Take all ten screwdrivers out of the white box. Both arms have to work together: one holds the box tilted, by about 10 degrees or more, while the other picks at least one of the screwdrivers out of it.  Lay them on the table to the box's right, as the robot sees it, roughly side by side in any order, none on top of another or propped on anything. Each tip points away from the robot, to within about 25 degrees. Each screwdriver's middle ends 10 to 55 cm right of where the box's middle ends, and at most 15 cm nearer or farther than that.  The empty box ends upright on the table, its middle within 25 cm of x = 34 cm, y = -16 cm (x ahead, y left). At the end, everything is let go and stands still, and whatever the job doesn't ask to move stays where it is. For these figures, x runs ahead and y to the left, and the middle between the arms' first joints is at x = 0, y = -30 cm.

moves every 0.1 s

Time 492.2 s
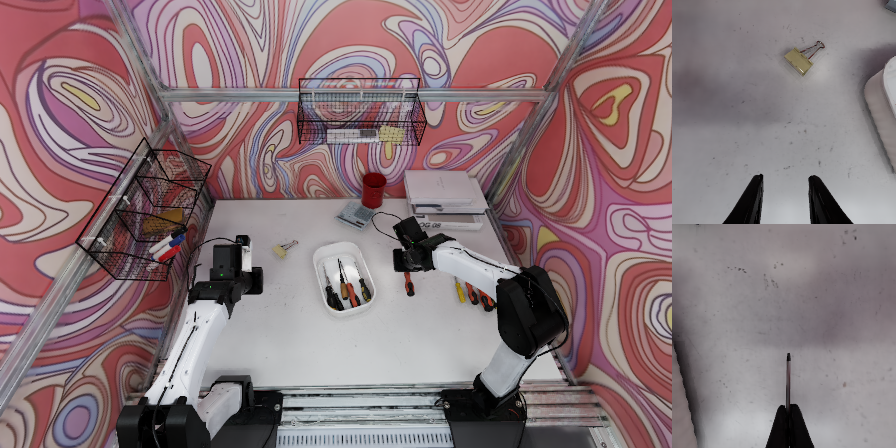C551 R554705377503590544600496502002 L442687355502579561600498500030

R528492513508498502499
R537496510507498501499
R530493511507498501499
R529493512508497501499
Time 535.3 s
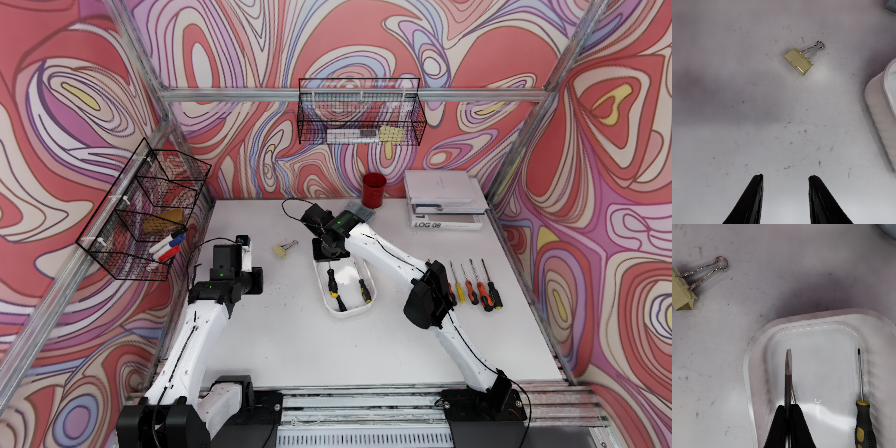C551 R492697379490593535599505515004 L442687355501579561600498500030

R499498502
R500504500
R502508499
R502508498
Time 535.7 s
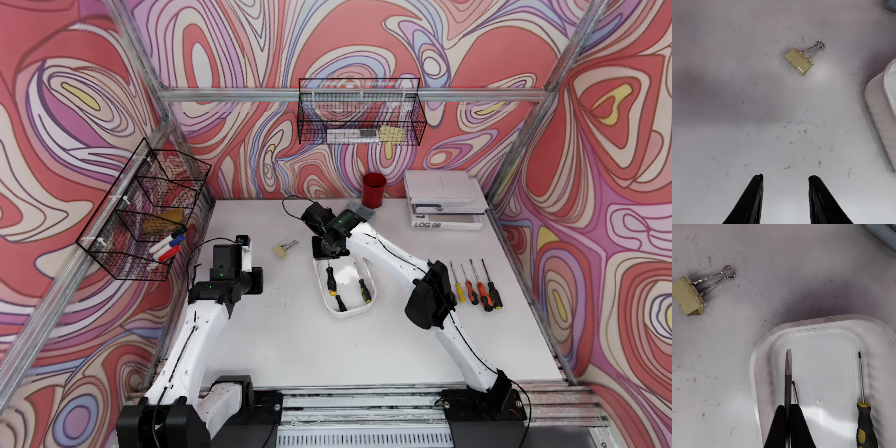C551 R492696380489592536599506516004 L442687355501579561600498500030

R502506499
R501504499
R501504499
R501504499
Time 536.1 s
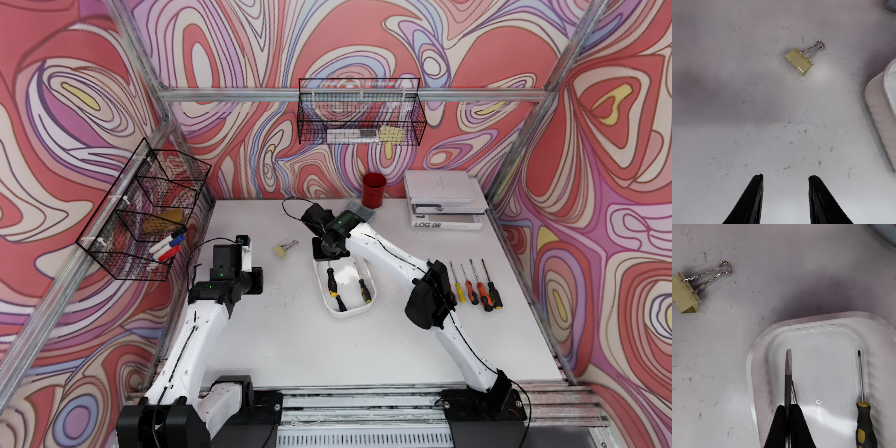C551 R492697380490593536599505515004 L442687355501579561600498500030

hold
hold
hold
R504498504501501501497
R508497508503501503497
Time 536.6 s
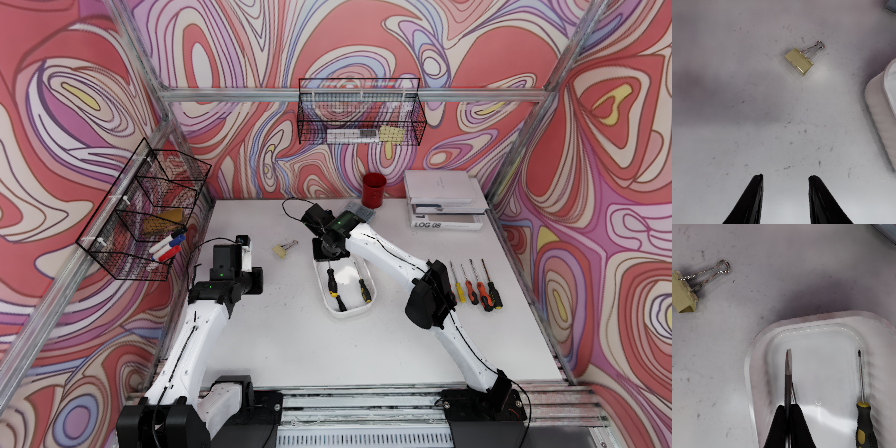C551 R493698380490593535599505515004 L442687355501579561600498500030

R523496508502502502497
R533491509503502502497
R534486510503502503497
R534487509503501502497
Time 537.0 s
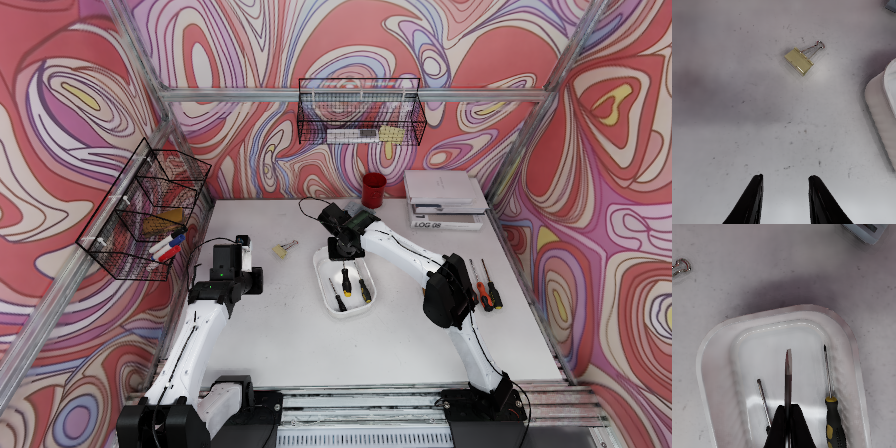C551 R505698381493593535599504510004 L442687355501579561600498500030

R534492506502500501497
R537498502500500499497
R526499501
R527497503500499500497
